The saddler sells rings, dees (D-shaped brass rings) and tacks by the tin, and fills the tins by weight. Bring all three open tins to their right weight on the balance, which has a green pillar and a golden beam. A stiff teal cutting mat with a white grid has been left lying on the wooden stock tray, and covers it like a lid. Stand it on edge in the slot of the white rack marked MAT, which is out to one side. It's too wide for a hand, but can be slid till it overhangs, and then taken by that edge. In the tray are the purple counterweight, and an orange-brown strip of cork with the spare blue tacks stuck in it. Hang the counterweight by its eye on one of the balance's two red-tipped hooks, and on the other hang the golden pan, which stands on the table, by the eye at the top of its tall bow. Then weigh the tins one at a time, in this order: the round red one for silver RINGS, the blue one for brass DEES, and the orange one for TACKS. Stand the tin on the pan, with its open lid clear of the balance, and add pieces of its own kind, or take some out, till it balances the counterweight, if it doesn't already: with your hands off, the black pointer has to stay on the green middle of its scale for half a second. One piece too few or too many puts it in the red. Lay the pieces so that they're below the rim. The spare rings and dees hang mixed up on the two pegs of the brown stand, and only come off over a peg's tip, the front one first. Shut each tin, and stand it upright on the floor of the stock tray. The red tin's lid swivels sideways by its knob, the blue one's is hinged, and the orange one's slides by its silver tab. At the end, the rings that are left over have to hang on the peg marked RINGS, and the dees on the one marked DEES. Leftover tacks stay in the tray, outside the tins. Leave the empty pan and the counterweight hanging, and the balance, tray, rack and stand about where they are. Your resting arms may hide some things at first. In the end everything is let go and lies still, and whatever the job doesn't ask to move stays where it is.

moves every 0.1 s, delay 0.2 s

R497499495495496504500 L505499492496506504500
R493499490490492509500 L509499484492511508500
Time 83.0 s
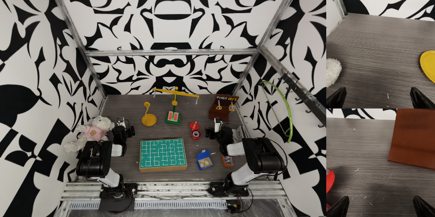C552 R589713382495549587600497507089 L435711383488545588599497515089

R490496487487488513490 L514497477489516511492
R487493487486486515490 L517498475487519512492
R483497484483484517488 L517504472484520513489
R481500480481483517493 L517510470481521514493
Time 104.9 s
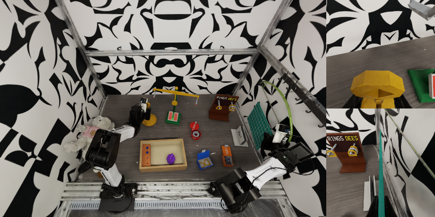C552 R641667345520537591598498479005 L476688408528534590595500470040

R482492508509489504496
R482492508508489504496
R482489508508489504496
R482487508508489504496
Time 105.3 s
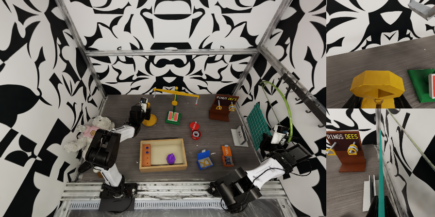C552 R641670345520536591598498479005 L476688408528534590595500470040

R482486508508489504496
R482486508508489504496
R482486507508489504496
R482486507508489504496
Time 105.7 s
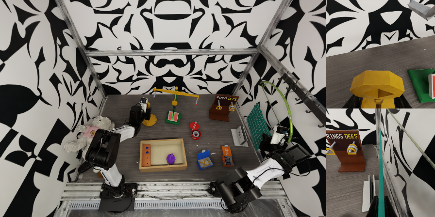C552 R641670345520536591598497479005 L476688408528534590595500470040

R482487507507489504496
R484489506506490503496
R487491505505492502496
R490492503504494501496
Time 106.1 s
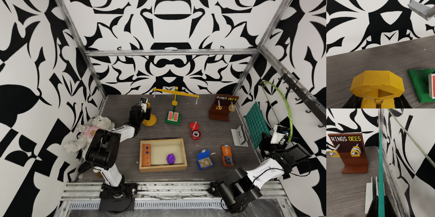C552 R639669346515533593599500484005 L476688408528534590595500470040

R493494502503496501496
R496496501502497500496
R498497500
hold
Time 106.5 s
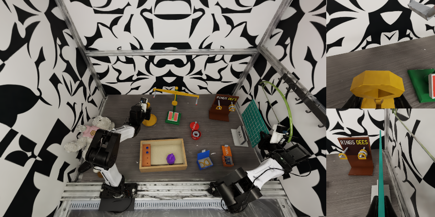C552 R637667347510530595599503489005 L476688408528534590595500470040

hold
R502500499
R502500499
hold
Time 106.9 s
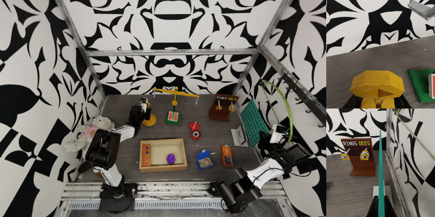C552 R636667347509529595599503490005 L476688408528534590595500470040

R501503500 L500500500501500500466
R501506501 L500500500501500500466
R501509501 L500500499501500500485
R501510500
R501514500 L499498499501500500495
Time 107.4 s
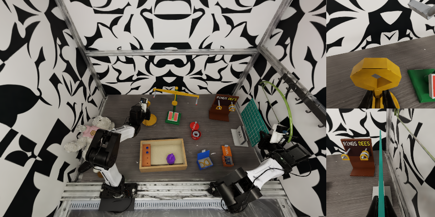C552 R637666348509528595599501490005 L476689408528534590595500470012

R501516500 L499499499501500500495
R501517500
R501518500
R501518500
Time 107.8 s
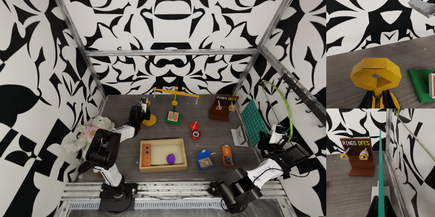C552 R637668348510528596599501490005 L476689408529534590595500470012

R501518500
R501518500
R501517500
R501517500
